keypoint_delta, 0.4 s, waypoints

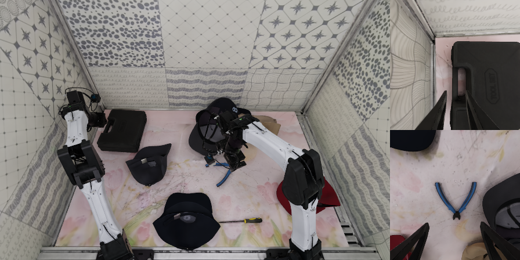R 147 774 457, -10 100 0, -42 -5 91, 92. L -443 776 671, 4 83 56, 100 -1 -6, 35. Camera 884, 1 78 63, 100 -1 0

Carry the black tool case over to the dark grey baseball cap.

R499495513510496489500505495 L499500500498500500507500500
